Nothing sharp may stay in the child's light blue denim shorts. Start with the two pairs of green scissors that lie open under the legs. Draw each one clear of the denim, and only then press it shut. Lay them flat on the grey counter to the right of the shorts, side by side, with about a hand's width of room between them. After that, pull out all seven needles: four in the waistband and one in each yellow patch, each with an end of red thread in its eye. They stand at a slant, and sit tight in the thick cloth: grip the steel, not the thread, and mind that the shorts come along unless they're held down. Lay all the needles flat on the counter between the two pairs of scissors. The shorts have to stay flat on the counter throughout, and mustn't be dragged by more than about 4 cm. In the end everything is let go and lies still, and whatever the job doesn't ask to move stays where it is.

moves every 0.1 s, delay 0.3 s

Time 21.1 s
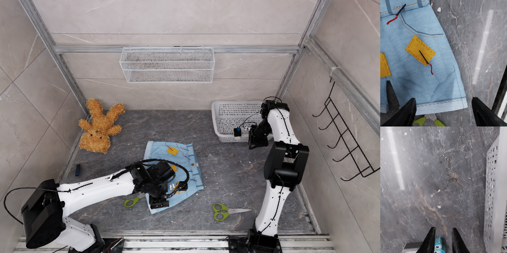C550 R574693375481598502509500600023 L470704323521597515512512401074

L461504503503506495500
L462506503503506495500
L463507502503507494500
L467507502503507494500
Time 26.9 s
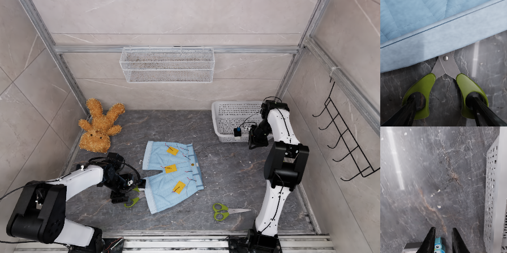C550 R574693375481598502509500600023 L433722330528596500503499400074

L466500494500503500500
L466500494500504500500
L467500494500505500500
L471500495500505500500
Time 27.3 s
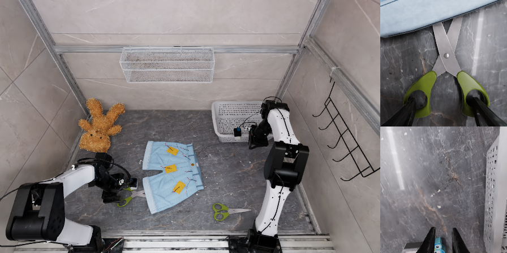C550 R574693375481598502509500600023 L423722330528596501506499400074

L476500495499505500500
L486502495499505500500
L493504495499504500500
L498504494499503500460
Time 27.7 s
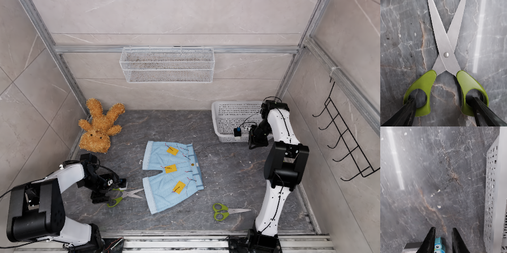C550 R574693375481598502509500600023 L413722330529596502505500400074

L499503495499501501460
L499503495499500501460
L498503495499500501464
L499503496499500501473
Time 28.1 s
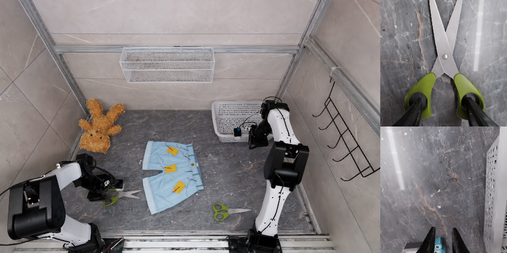C550 R574693375481598502509500600023 L411722330529596501501500400031

L499503496499500500481
L499503496499499500481
L499503496499499500481
L499488496
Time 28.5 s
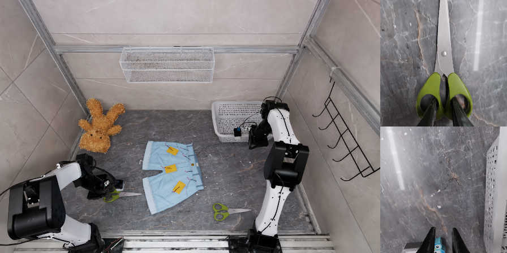C550 R574693375481598502509500600023 L411722330529596501501501400019

L499474496
L500460496
L501449501
L501461500
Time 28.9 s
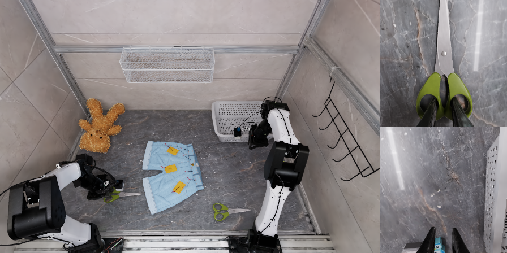C550 R574693375481598502509500600023 L411721329529596500502499400019

L503477496
L504490493496500498490
L503492496
L502492500
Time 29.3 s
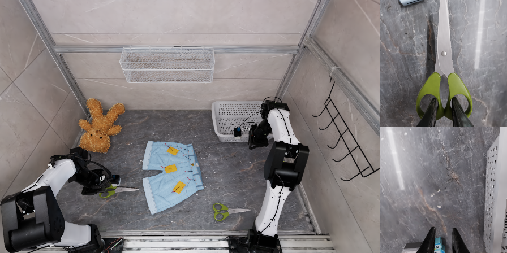C550 R574693375481598502509500600023 L410710330528596501501501400019

L502492502
L502493503
L502496502
L502498501
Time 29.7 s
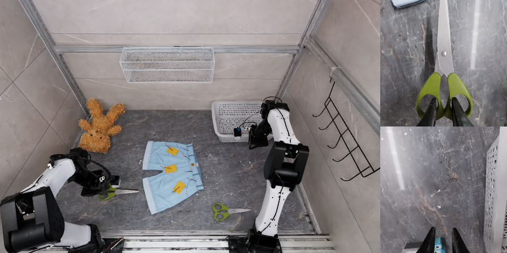C550 R574693375481598502509500600023 L410709329528596499501499400019

L502498501
L501499501
L501499502
L501499502
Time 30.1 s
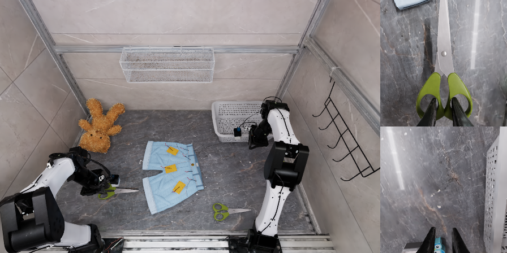C550 R574693375481598502509500600023 L411709329528596499501498400019

L501499502
hold
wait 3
L515497503
L529495506
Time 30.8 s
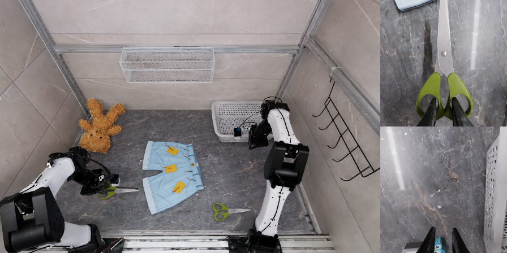C550 R574693375481598502509500600023 L411708329529596499501499400019

L538493508501499500490
L540491510502496499490
L540491512502494499490
L541491513502494499490
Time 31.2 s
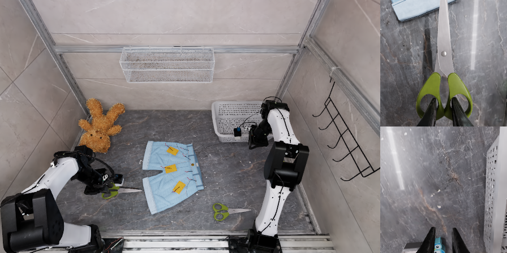C550 R574693375481598502509500600023 L418707329529596498497498400019

L542492514502493499490
L542492515502493499490
L542493515502493499490
L542496516502493499490
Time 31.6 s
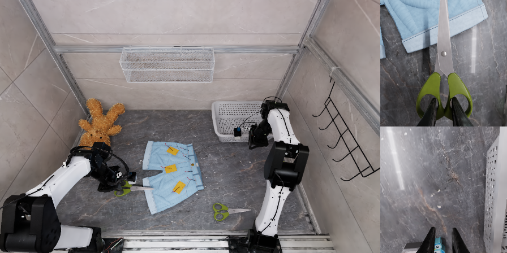C550 R574693375481598502509500600023 L432704331529596498497499400019

L543498516501493499490
L542500517501493499490
L543500518502493499490
L543501519503493500490
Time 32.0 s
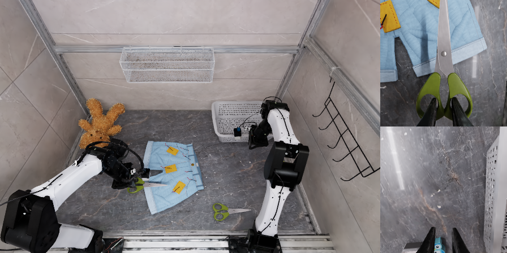C550 R574693375481598502509500600023 L446701333531595499499499400019

L543502519503494500490
L543503520504494500490
L543504521504494500490
L543504521505494500490
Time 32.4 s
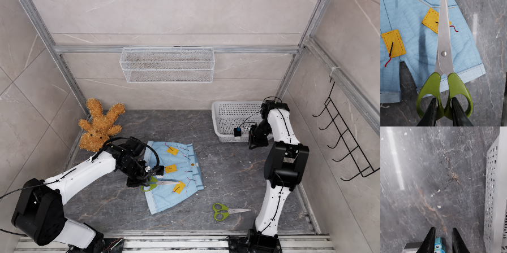C550 R574693375481598502509500600023 L460701335532595498500498400019

L545503521505495500490
L545503521505495500490
L545503521505495500490
L545504521505495500490
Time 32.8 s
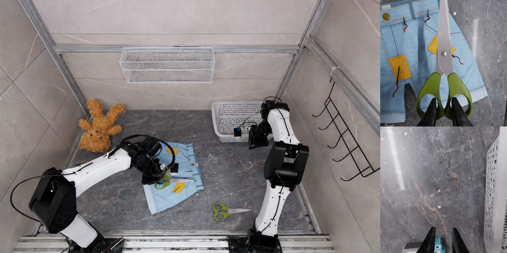C550 R574693375481598502509500600023 L476701338533594499502498400019

L545505520505495500490
L545505520505495500490
L545505519505495500490
L546505519505495500490
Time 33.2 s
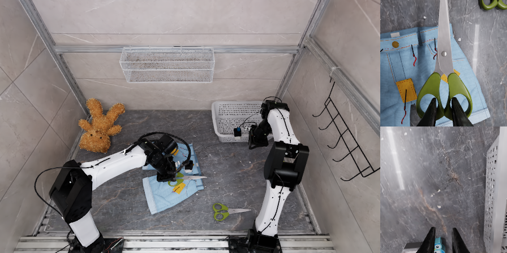C550 R574693375481598502509500600023 L490701341534594500503499400019

L545505518504496500490
L544508517503496501490
L542511516503496502490
L541513514503496502490
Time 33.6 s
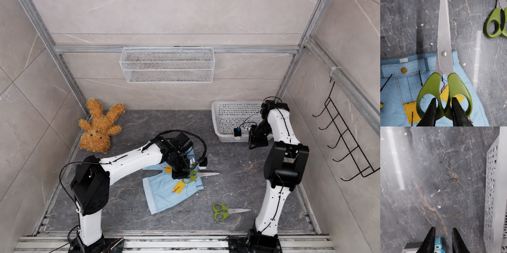C550 R574693375481598502509500600023 L506700345536593502504501400019

L540518513503496503490
L540522513502497503490
L538525513502497503490
L529536511501497505490
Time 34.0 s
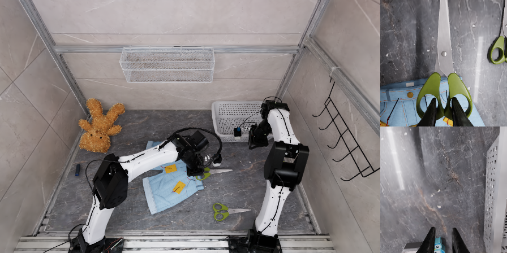C550 R574693375481598502509500600023 L518701347536593503505501400019

L519545509500497507490
L513549508499497508490
L507545507499498508490
L503538506500498507490
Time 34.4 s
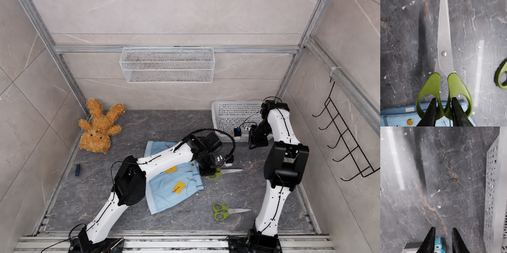C550 R574693375481598502509500600023 L530708349535594502506500400019

L500526504501498505490
L501518505503499503490
L502513506504499502514
L502513506504499502510
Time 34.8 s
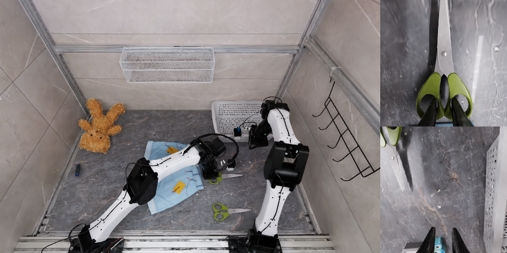C550 R574693375481598502509500600023 L531719349529596498507496400019

L502512506504499502509
L503512506504499502500
L503512506504499502500
L503511505503499501500
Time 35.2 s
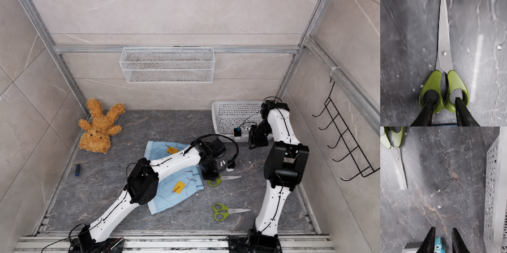C550 R574693375481598502509500600023 L530719349529596498507496400029

L502498504503499499500
L501483503503499497500
L496468503504500495500
L492454503504500494500
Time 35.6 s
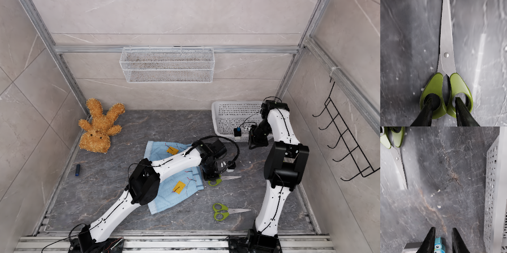C550 R574693375481598502509500600023 L531721351527596501508499400029

L490444504505500493500
L481443510503498493500
L468453513498495497500
L459467515494494500500
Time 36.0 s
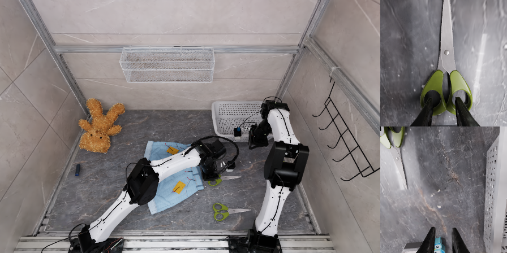C550 R574693375481598502509500600023 L530716350529596503508501400029

R488504494500499502500 L452479515491492502500
R476507488500498504500 L450483511489492502500
R468509483501497506500 L452482506489493502500
R459505485504497507500 L454479505489494501471
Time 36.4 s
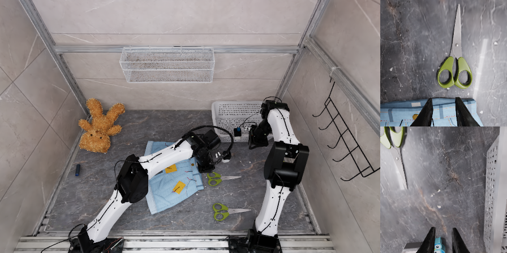C550 R574694374481598500508501600023 L520708357529596503517498401029

R457502488506497507500 L455480504490494501471
R456503489506498508500 L454482503489494501488
R456505489506499508500 L453482503489493501500
R456507488506499509500 L452482504489493502500
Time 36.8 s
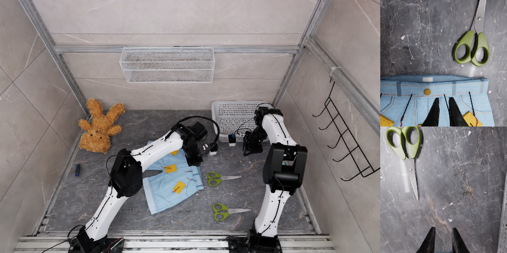C550 R562698367476597497503504600023 L506707362526597497527490404000

R457507488506499509500 L453482503489493502500
R456506489506499509500 L455481502490494502500
R456506489506499509500 L458480503490494501500
R455506489506499509500 L460481503491494501500
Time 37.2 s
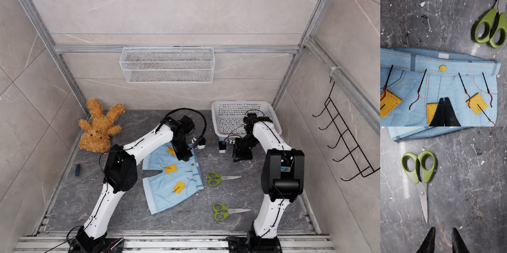C550 R551701361471596498500502600023 L494707366522597492536484408000

R455506488506500509500 L472484499492497500500
R455506488506500510500 L483491493493499500500
R456506489505500510500 L493494489494502499500
R468502496505501508500 L498497488495502499500
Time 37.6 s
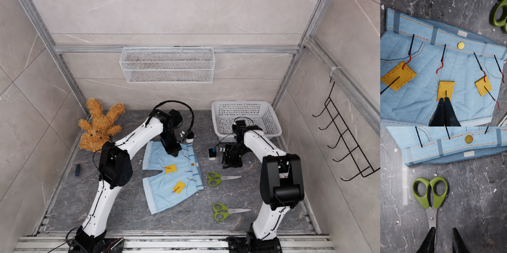C550 R537705353465594499496500600023 L481703371521597488545480413000

R471501498505501508500 L498497490496502499500
R473500497505501508500 L498497490496502499500
R472501493504500508500 L499497491496502499500
R473500494503500507500 L499497493497501499500
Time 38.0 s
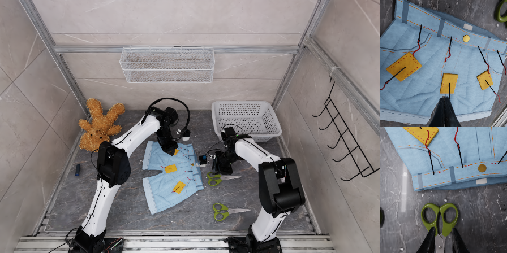C550 R528708350460592500494498600023 L480702371521597487545479413000

R477500497503501506500 L499498496
R480499499503501506500 L499498499
R484499498503501506500
R488497500503501505500
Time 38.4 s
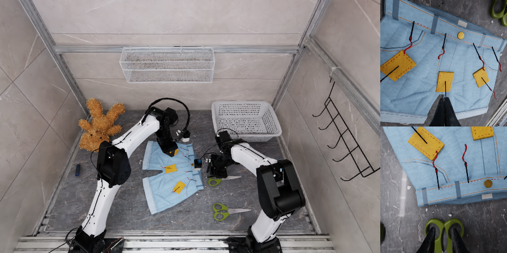C550 R521710347457590500493497600023 L480702368521596483543475413000

R488496499503500505500
R487496499503500505500
R486498497503499505500
R486498497502499505500
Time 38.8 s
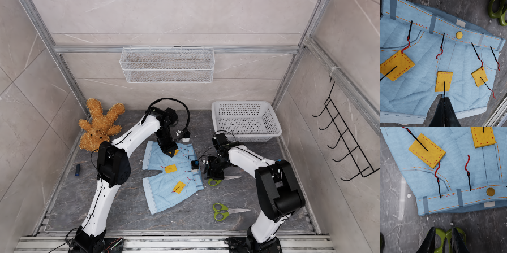C550 R519710346456590501494496600023 L480702368521596483543475413000

R488497499502500504500
R491496500502500504500
R493497500502500504500
R494497500502500504500
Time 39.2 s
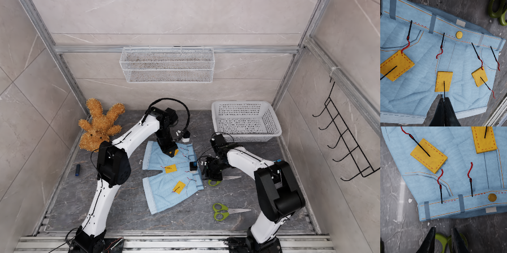C550 R517711345455589501493495600023 L480702368521596483543475413000

R494497500502500503500
R494496500502500503500
R495496501502500503500
R496497500
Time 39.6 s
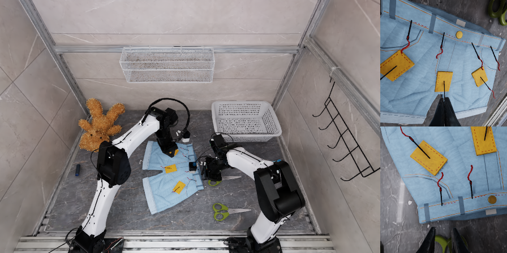C550 R516711345454589502493494600023 L480702368521596483543475413000

R498499500
hold
hold
hold
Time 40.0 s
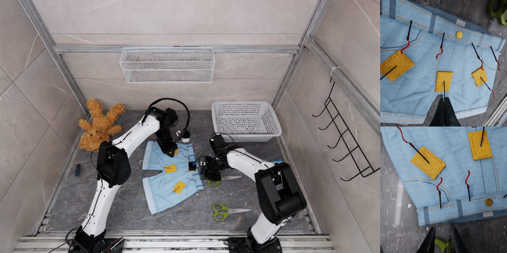C550 R515710345452588503493493600023 L480702368521596483543475413000

hold
hold
hold
hold
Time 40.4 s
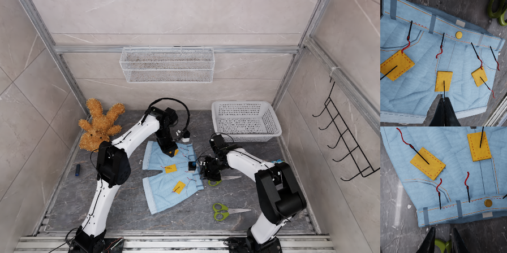C550 R515710345452587503493492599023 L480702368522596483543475413000

L501513499
L502526498
R496504499498499499500 L503536498
R491507498498497499500 L506539502
R492507499498497499500 L508526506504500498500
R489511500497497498500 L510518508505500497500
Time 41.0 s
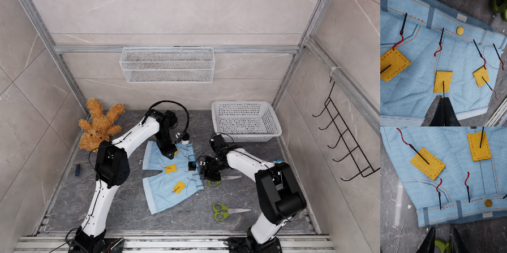C550 R515710345452587503493492599023 L479708366520596480544473414000

R487513502496497498500 L510515508505500497500
R484514503496496498500 L508515504503500498500
R484513504497496498500 L507512502
R487511504497496498500 L507509503
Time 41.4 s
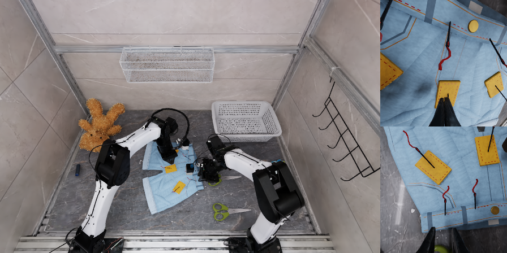C550 R512712343453588499489495599023 L480716366521596482543474414000

R488510504498497499500 L506509502
R492508505 L505508501
R494507504498498499500 L503510500
R494506505 L503512499
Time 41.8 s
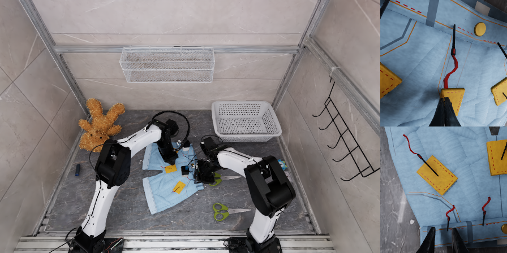C550 R507715342454589494484499599023 L481719367522596484543475413000

R493507505 L502513498
R495506503 L502513499
R496505504 L501515499
R497504505 L501517499
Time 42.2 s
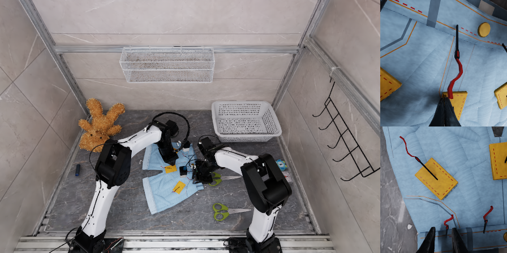C550 R506716342455589492483499598023 L481720367522596484543476413000

R497504505 L501517498
R497504505 L501517498
R498504505 L501516497
R498503504 L501517497
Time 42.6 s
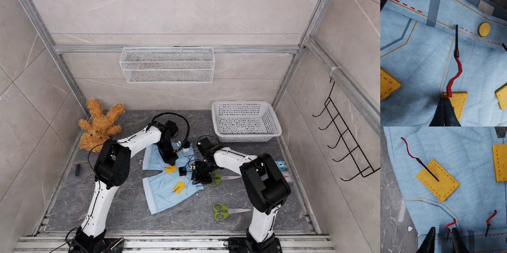C550 R506716342455589492482500598023 L481720367523596485543476413000

R499501503 L501517497
L501517497
L501516497
L500516498
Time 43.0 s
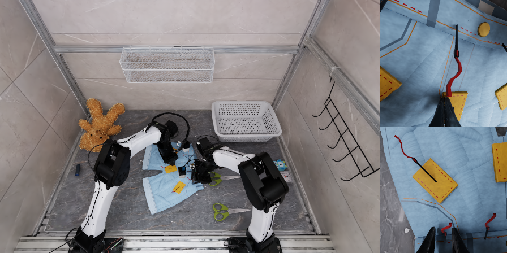C550 R505717343455589492482500598023 L481720367523596485543476413000

L501516497
L501516497
L501516497
L500516498
L501516498
R500500500500499500477 L501516497
R500500500500499500477 L501516497
R500500500500499500492 L501516498
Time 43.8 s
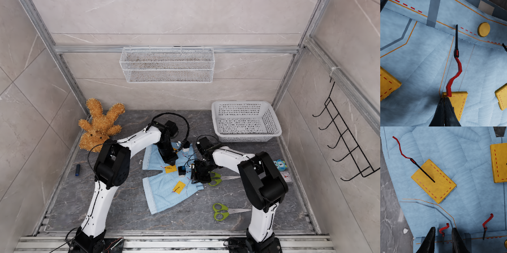C550 R505717343455589492482500598016 L481720367523596485543476413000

L501516497
L501516497
L501516497
R498498499 L501516497
